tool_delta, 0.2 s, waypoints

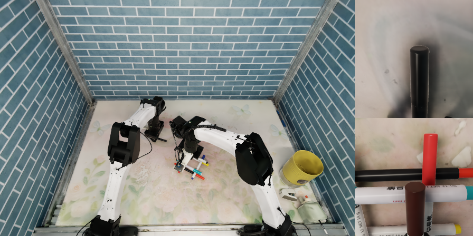R 62 826 437, -1 100 1, -87 -1 50, 10. L -108 867 577, 0 100 0, 35 0 94, 39. Camera 880, 1 77 63, 100 -1 0

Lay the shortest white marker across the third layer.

R504500504501500500493 L499498501500500499501
